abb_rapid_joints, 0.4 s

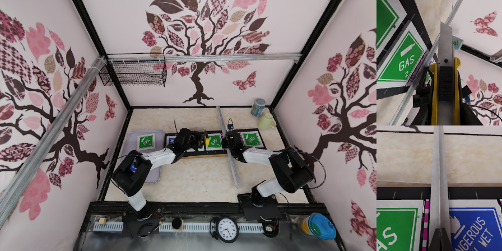R joints 21 83 30 15 19 15, 360 -222 73, 81 -3 -59, -4 -100 0, 2. L joints -44 99 53 26 14 -105, 332 -68 157, 49 -80 -35, 45 -11 89, 40. Camera -148 54 902, 61 -4 -79, -10 -99 -3
T_ROB_R: MoveAbsJ [21.2,83.3,29.9,14.9,18.9,14.6], vmax, fine, tool0;
T_ROB_R: g_MoveTo 2.4;
T_ROB_L: MoveAbsJ [-43.7,99.4,53.1,25.6,13.9,-104.7], vmax, fine, tool0;
T_ROB_L: g_MoveTo 39.6;

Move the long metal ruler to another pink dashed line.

T_ROB_R: MoveAbsJ [21.2,82.9,30.2,14.9,18.9,14.6], vmax, fine, tool0;
T_ROB_R: g_MoveTo 0.0;
T_ROB_L: g_MoveTo 0.0;
